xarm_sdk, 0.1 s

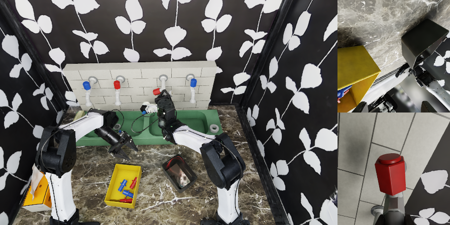R 513 -65 293, 100 0 -2, 2 30 95, 21. L 294 94 122, -36 -70 -62, 38 -71 59, 56. Camera -143 -71 889, 67 -1 -74, -1 -100 0
right.set_servo_cartesian([513.4, -64.5, 292.6, 91.2, 17.2, 90.3])
right.set_gripper_position(186)
left.set_servo_cartesian([293.8, 93.8, 121.7, 136.2, 31.4, 1.7])
left.set_gripper_position(500)

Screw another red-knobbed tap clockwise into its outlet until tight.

right.set_servo_cartesian([513.4, -59.9, 290.1, 91.5, -8.7, 91.2])
right.set_gripper_position(0)
left.set_gripper_position(506)
